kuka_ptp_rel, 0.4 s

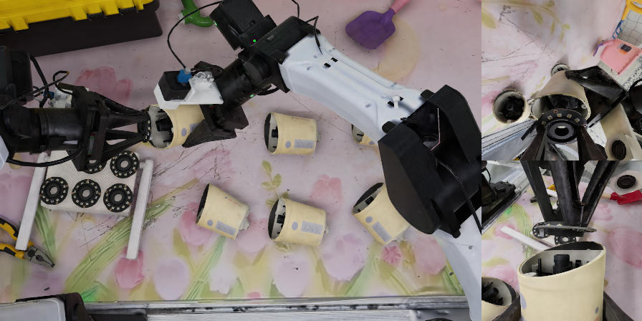R joints 40 136 113 -42 -52 -61, 314 152 112, -33 77 -54, 92 40 1, 62. L joints 7 81 52 -44 52 -50, 290 212 156, 27 -77 -58, 65 -30 70, 32. Camera -5 2 861, 33 8 -94, 3 -100 -7

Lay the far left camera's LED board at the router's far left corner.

R: PTP_REL {A1 0.32, A2 0.21, A3 1.09, A4 -2.19, A5 5.04, A6 1.04}
R: GRIP(20.9)
L: PTP_REL {A1 2.70, A2 3.37, A3 5.61, A4 -8.62, A5 -10.39, A6 7.30}
L: GRIP(0.0)
